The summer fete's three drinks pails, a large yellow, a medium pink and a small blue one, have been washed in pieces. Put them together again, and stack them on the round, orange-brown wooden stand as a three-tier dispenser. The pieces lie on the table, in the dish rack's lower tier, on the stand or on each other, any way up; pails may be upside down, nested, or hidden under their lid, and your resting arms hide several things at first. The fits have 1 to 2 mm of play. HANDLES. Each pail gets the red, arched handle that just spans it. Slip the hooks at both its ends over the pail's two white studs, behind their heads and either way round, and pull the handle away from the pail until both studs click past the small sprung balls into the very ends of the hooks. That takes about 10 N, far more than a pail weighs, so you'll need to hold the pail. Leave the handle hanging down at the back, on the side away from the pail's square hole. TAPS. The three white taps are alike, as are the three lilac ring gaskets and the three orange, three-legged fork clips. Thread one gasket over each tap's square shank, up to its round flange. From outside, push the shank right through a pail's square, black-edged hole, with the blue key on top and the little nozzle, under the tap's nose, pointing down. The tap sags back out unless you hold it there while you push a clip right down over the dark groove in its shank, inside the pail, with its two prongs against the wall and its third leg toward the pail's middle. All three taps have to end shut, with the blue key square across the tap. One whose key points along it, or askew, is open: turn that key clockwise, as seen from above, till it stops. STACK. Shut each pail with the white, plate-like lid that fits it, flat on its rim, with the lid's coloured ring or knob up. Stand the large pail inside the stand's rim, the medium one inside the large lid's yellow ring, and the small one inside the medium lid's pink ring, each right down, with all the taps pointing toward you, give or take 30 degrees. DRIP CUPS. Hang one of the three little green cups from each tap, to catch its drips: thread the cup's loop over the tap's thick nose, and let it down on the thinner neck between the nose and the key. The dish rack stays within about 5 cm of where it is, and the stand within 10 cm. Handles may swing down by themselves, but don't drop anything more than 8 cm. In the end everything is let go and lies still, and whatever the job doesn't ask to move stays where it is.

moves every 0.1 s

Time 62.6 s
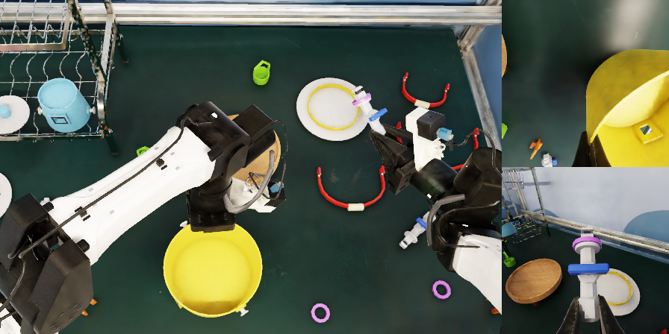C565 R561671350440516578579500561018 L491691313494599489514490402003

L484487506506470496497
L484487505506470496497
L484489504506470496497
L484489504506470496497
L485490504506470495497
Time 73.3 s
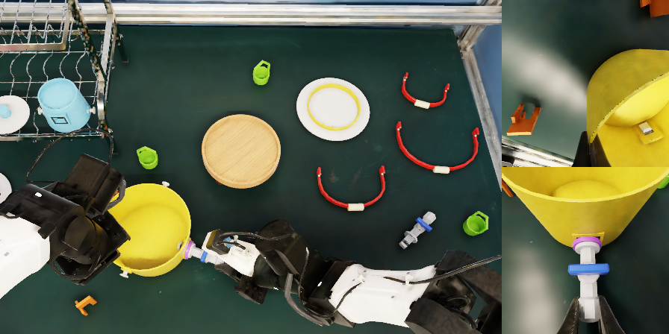C565 R496711303428564526534500594018 L451699301510599506572489569003

L501502503
L501502503
L501501501501501500497
L500500500500500500497
L500500500500500500528
L500500500500500500528
L500499499500501500519
L500498499
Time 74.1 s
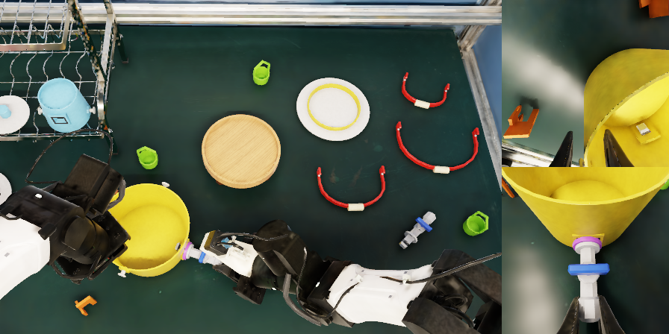C565 R495711303427564526533500594018 L451700301510599507572488569030

R502499500 L500498499
L499498498
L498488497
L498479497
L496469497500502501500
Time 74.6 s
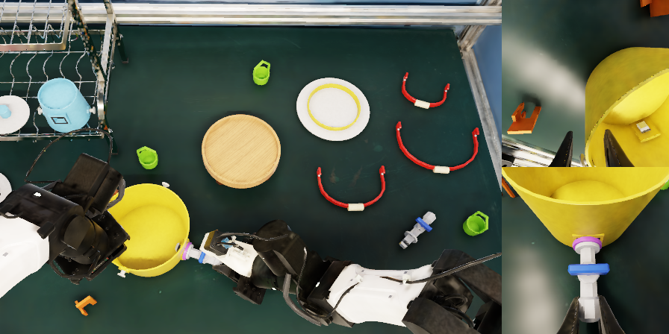C565 R495711302427564525533500594018 L451698301510599506572488569030

L495462497501505500500
L492469492502513501490
L491480488502520502490
L490490485502525502494
L491495486502528502500
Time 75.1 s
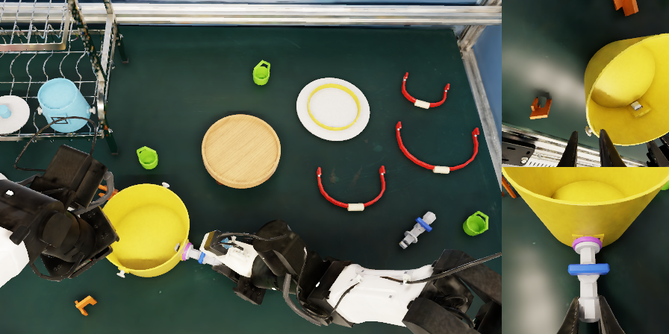C565 R495711302427564525533500595018 L449689300511599509580486558020

L491499486503530502500
L491501486503531503500
L492501487504531502500
L493500488504531502500
L493501488504531502500
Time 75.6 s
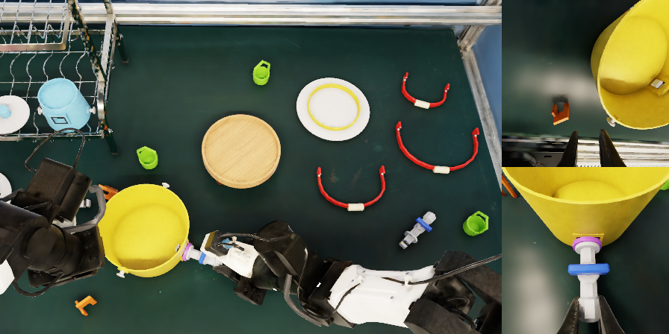C565 R495711302427564525532500595018 L445690295511599509596487524020

L494501488504532502500
L494502488505532502500
L494501489505532502500
L494502489505531502500
L495502490505531502500
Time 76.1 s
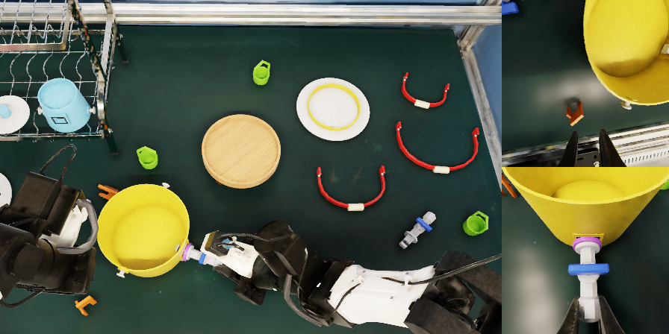C565 R495711302427564525532500595018 L443691291512599510599489492020

L496503489505531502500
L496502489506532502500
L496502490506531502500
L496503490506531502500
L497504490505531502500
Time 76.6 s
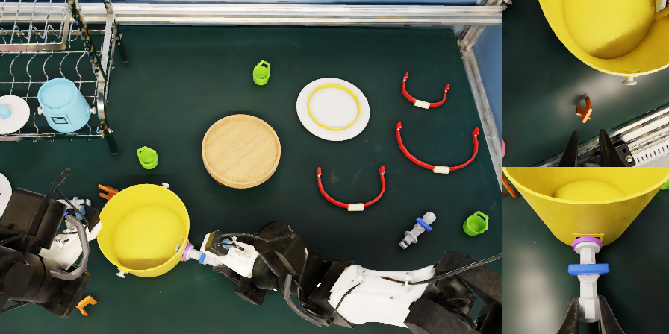C565 R495711302427564525532500595018 L441693287513598512589494454020

L497504490505532502500
L499505491505531502500
L499505492505528502500
L501504494504521501500
L502504497503515500500
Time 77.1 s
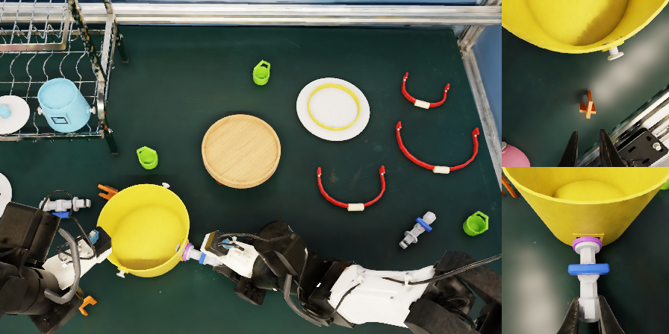C565 R495711302427564525532500595018 L439695284513598512571499429020

L503505500503510499500
L504507501503507499500
L505506503503506498500
L505503504503505498500
L505500505503504498500
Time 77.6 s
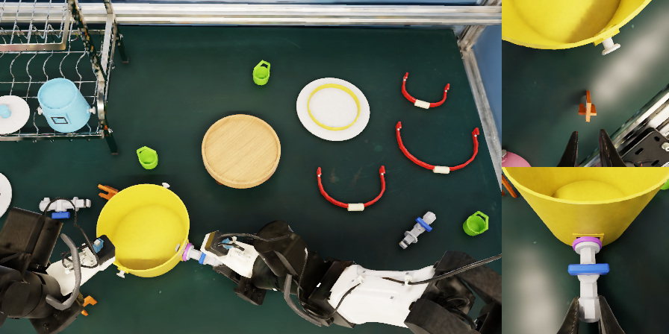C565 R495711302427564525533500595018 L439698283513598512566500425020

L505499504502503498500
L505499503502502498500
L504499502501502498500
L504499502501502498500
L503499501
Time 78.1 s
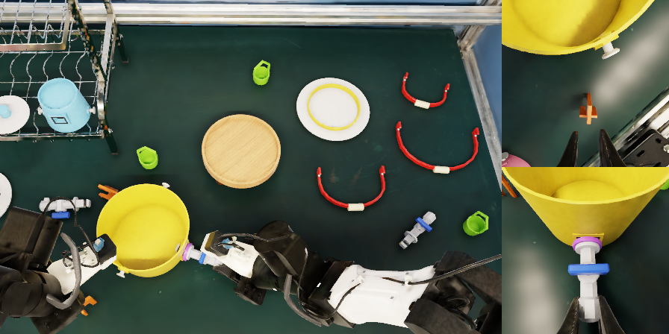C565 R495711302427564525533500595018 L439698283514598513566500424020

L503499501
L502499501
hold
hold
hold
L502506499500501500500
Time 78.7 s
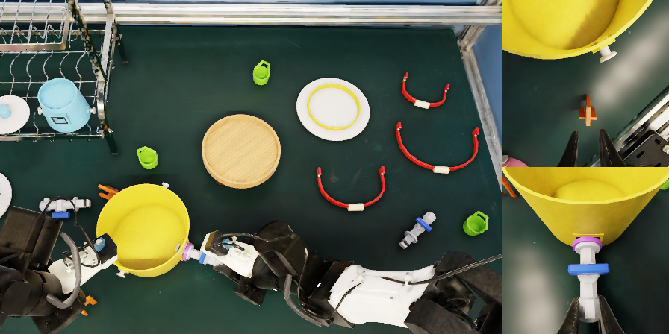C565 R495711302427564525533500595018 L440698284515598513565500424020

L503513499501503501500
L504518499
L503518501
L501510504
L501509506
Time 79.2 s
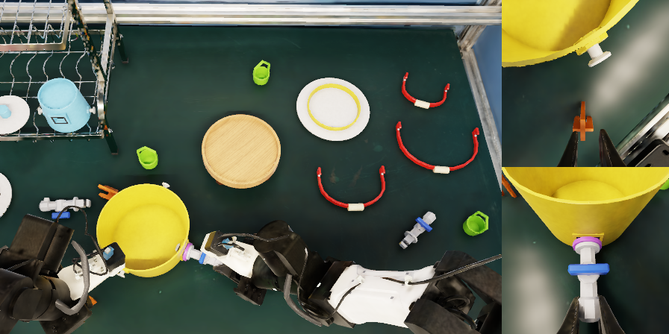C565 R495711302427564525533500595018 L442703283516598512561500421020

L501508505
L500510504
L500510503
L500510504
L500510504
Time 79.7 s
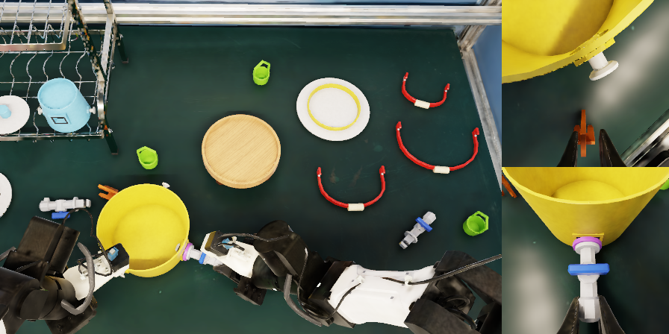C565 R495711302427564525533500595018 L442707284516598512561500421020

L499508504
L499505503
L498502502
L498501501
L497502501
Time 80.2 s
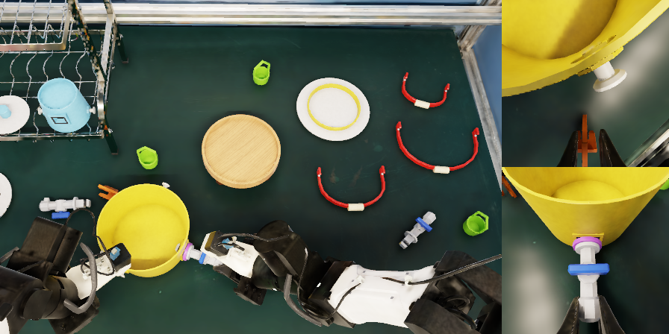C565 R495711302427564525533500595018 L443708284517598513561500421020

L497502500
L497501500
L498501500
hold
hold
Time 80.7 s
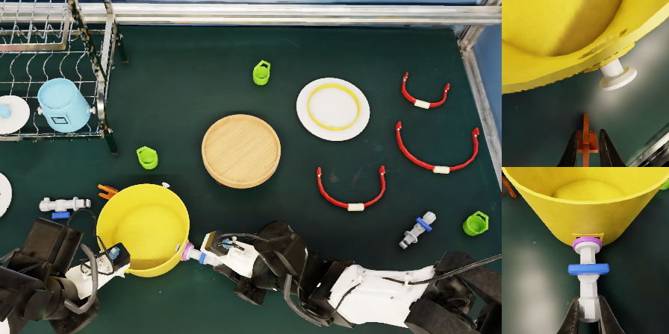C565 R495711302427564525533500595018 L442709284515598513563501422020

hold
hold
L500500500500501500479
L500499500500501500479
L500500500500501500495
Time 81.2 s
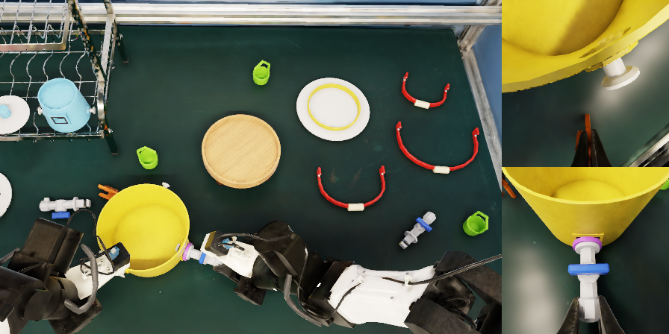C565 R495711302427564525533500595018 L442709284515598513563501422004

hold
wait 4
L500495500
L500491500
L500480500
L501470500
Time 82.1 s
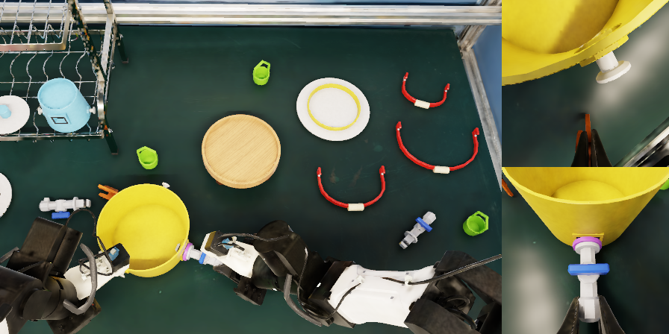C565 R495711302427564525533500595018 L442707284515598513562501422004

L501473501
L500484499
L499495495
L499497496
L500496499
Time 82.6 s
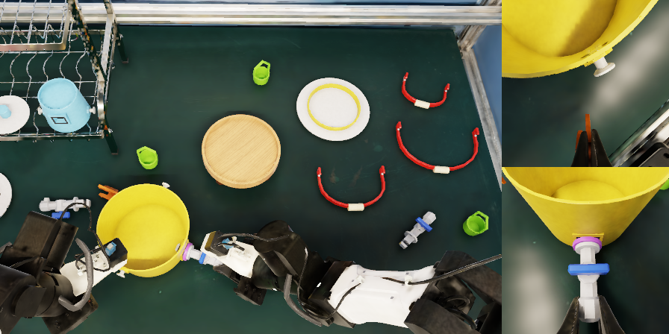C565 R495711302427564525533500595018 L442702284515598513562501422004

L500496500
L501496501
L501496501
L501498501
hold
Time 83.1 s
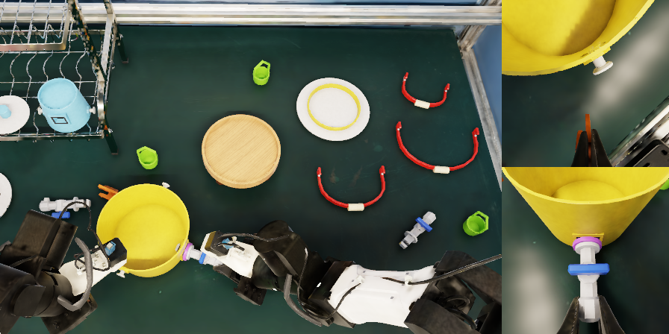C565 R495711302427564525533500595018 L442702284515598513562501421004

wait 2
L500494498498494500496
L499490496497489500496
L499484496496481500496
L498483494494476501496
L497482495493473502496
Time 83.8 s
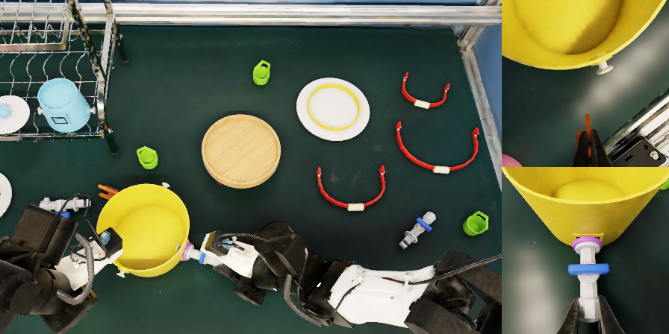C565 R495711302427564525533500595018 L443696284514598513573498431004

L496483495493470502496
L496485497493469503496
L497486498493469503496
L498486500493468504496
L498486502494468504496
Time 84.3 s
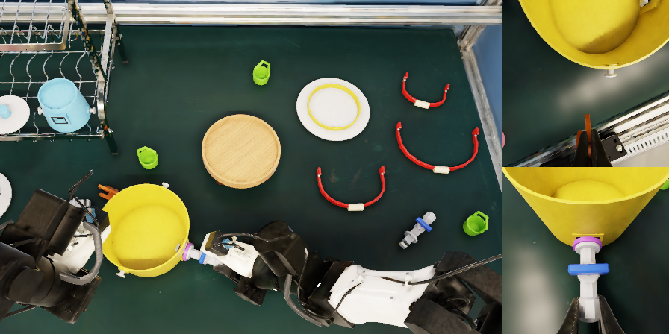C565 R495711302427564525533500595018 L444689285511599509590495456004

L499487504495468504496
L500488505495468504496
L501489507496468505496
L502490508496467505496
L503491510497467506496
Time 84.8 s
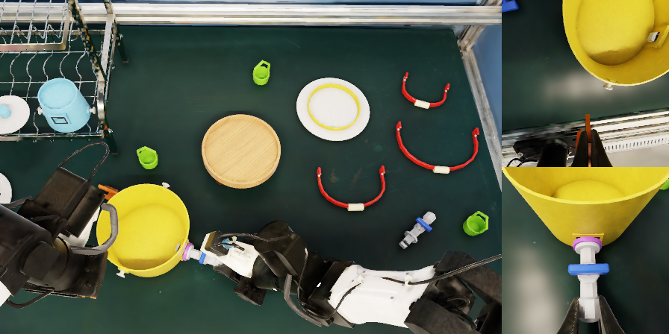C565 R495711302427564525533500595018 L448682289505600506600495493004

L504492511498467506496
L505493512499468506496
L505494513500467506496
L506495514500467506496
L507497515500467506496
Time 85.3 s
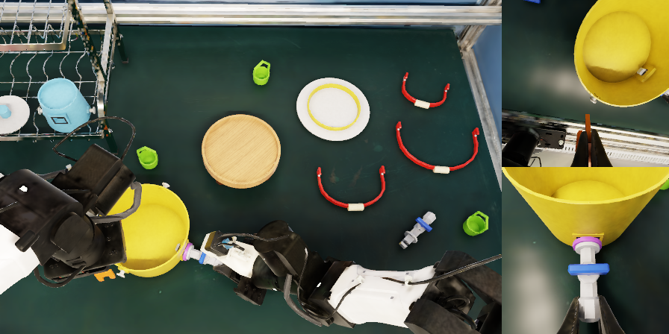C565 R495711302427564525533500595018 L453679295501600505597498525004

L508498515501468507496
L509499514501468507496
L510499514502468507496
L509500514503467507496
L510501513503467507496
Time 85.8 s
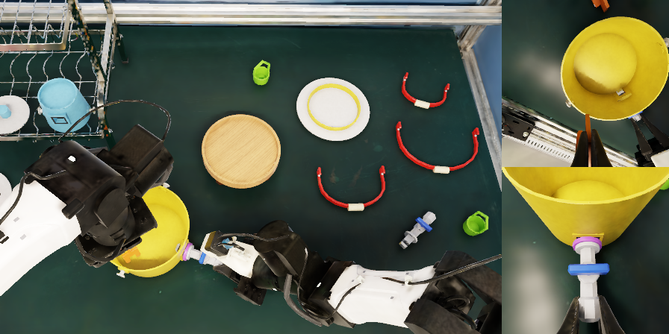C565 R495711302427564525533500595018 L461678302495600505580501559004

L510502513503467508496
L511504513504468508496
L510505512504468508496
L510506511505468508496
L510506511505468508496
